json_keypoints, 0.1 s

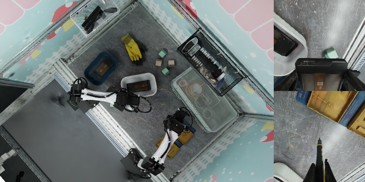R 328 -194 142, -2 -1 -100, -81 -58 2, 15. L 178 101 151, -9 -3 -99, -95 -29 10, 73. Camera 247 42 1517, 3 4 -100, 78 -62 0
{"right": {"points": [330.7, -193.5, 262.2, 342.0, -184.0, 141.8, 313.4, -204.5, 142.6]}, "left": {"points": [189.7, 105.1, 270.7, 134.2, 87.3, 155.9, 222.5, 114.5, 146.6]}}

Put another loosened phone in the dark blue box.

{"right": {"points": [324.5, -194.0, 273.2, 331.2, -188.7, 153.1, 314.5, -199.8, 153.3]}, "left": {"points": [193.1, 141.0, 289.0, 169.8, 127.2, 169.3, 215.2, 151.7, 168.8]}}
